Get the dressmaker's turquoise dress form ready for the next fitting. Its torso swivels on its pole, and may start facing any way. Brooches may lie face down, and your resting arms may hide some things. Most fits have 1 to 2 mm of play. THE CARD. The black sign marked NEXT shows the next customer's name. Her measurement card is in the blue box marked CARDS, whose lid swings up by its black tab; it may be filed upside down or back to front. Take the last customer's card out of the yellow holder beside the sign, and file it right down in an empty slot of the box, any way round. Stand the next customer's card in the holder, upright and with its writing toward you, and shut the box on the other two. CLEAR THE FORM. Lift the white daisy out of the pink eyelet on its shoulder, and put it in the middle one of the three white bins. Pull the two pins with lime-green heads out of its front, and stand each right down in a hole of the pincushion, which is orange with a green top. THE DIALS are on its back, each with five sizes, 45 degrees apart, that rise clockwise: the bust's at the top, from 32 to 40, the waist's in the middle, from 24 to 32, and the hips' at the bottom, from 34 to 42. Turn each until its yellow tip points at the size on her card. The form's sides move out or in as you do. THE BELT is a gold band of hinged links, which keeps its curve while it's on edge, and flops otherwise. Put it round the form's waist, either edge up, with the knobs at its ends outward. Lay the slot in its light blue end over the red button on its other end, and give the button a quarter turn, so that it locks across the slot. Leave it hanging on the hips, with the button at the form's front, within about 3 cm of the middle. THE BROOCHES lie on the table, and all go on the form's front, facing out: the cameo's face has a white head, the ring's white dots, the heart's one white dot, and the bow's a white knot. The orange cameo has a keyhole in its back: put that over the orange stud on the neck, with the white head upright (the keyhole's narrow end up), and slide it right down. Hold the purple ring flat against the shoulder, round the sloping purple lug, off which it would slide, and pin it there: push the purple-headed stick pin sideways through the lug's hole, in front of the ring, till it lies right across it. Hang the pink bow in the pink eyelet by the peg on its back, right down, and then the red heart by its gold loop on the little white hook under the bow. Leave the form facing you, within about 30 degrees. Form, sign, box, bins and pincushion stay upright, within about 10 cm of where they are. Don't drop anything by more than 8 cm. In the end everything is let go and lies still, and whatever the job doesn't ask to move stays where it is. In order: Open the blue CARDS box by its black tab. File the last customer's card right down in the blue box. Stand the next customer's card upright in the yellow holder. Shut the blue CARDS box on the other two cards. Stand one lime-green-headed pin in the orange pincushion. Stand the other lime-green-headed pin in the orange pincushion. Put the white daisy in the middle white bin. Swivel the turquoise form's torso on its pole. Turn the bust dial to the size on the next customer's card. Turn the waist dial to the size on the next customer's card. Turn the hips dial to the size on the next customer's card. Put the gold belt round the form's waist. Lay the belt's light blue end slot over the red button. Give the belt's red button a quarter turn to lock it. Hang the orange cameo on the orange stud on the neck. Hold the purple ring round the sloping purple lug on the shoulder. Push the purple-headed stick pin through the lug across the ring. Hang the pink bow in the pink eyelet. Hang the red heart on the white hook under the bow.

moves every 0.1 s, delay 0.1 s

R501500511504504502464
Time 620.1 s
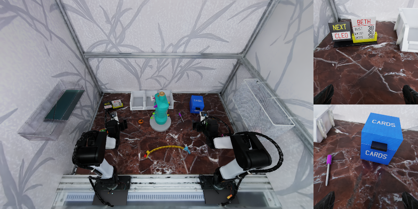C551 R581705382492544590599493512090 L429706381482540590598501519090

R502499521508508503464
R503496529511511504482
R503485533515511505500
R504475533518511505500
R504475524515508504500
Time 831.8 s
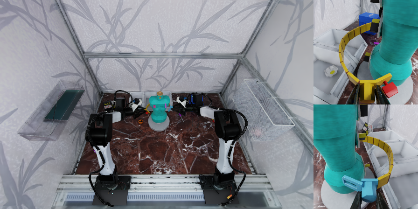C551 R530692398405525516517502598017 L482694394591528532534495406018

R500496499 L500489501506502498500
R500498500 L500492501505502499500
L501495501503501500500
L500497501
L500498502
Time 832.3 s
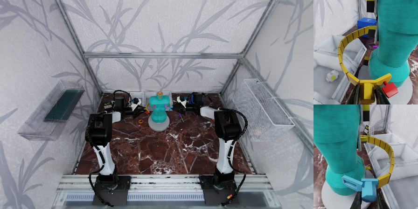C551 R530691398404523515516501599017 L482692394592524530532498405018

L499498502
L499498502
L499498502
L500498502
L499498502
L499498502
L500498502
L500498502
L499498502
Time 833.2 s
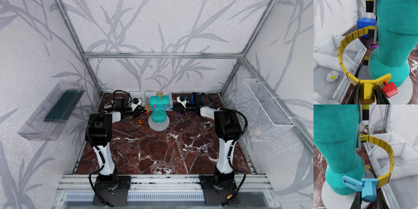C551 R530691398404524516516501599017 L482692394592525530531499405018

L500498502
L500498501
hold
hold
R500499500500500500514 L500499501500499500490
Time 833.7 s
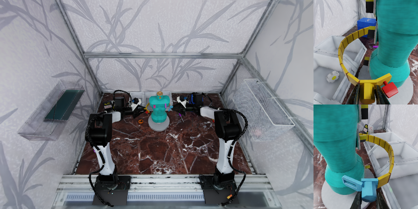C551 R530692398404525516517502599017 L482692395592525530531499405018

R500499500500500501505
R500497500
R499495500503499501500
R499494501505499501500
R499494501505499501500
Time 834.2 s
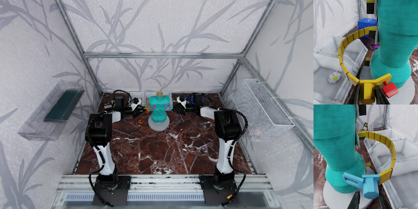C551 R531693398405526516518506598022 L482691395592524531532501405017

R500494501504499501500
R497493500503499501500
R495492499
R494491499
R496494500 L500501499
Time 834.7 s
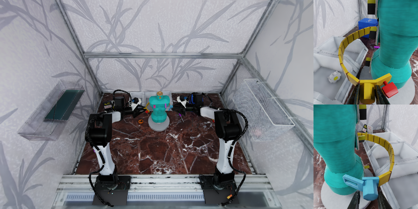C551 R531691399405524517518502598022 L482691395592524531532500405017

R497496500 L500501499
R497498500
R497498500 L500501499
R497498500
R497498500 L500501499
R497498500
R498498500
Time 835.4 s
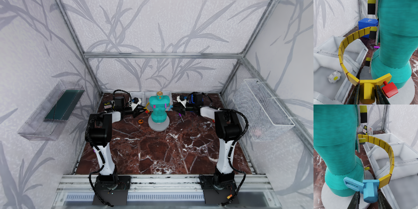C551 R530690398404524517518502598022 L482691395592524531532500405017

R499498501
R500498501
R500498501
R500498501
hold
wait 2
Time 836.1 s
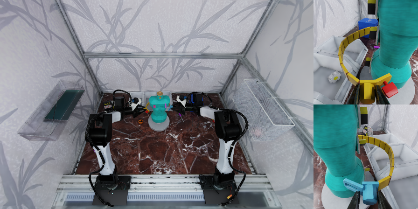C551 R530690399404524517518502598022 L482691395592524531532500405017

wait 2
R500500500500500500495 L500501499500500500508
R500500500500500500495
R500500500500500500495
R500500500500500500495
R500500500500500500495
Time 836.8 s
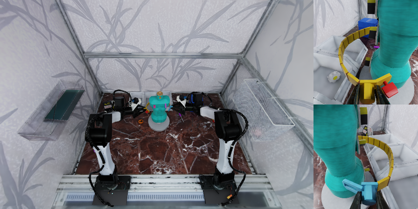C551 R530690399404524517518502598017 L482691395592525531532499405018

R500500500500500500495
R504501486500500501508 L502502486501500499500
R508502473500500502500 L504503472501500498500
R505504460501505503500 L508502463502495497500
R499502459502510505500 L512498467503490496500
